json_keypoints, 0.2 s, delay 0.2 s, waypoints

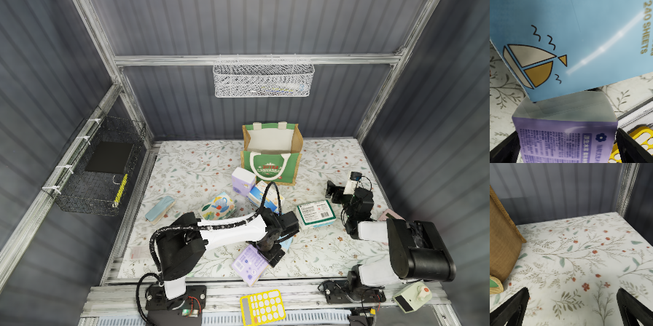R 376 -343 109, 95 -8 -30, -11 -99 -10, 90. L 129 3 64, 2 1 -100, -71 -70 -2, 90. Camera -124 68 881, 63 -1 -77, -3 -100 -1
{"right": {"points": [261.9, -333.0, 145.0, 382.4, -288.2, 114.5, 369.7, -397.2, 103.8]}, "left": {"points": [127.0, 1.7, 183.8, 89.7, -35.7, 62.8, 168.0, 41.8, 64.9]}}

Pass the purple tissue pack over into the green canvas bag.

{"right": {"points": [261.9, -333.0, 145.0, 382.4, -288.2, 114.5, 369.8, -397.2, 103.9]}, "left": {"points": [128.6, 3.4, 195.8, 89.6, -33.6, 75.2, 168.2, 43.7, 76.5]}}
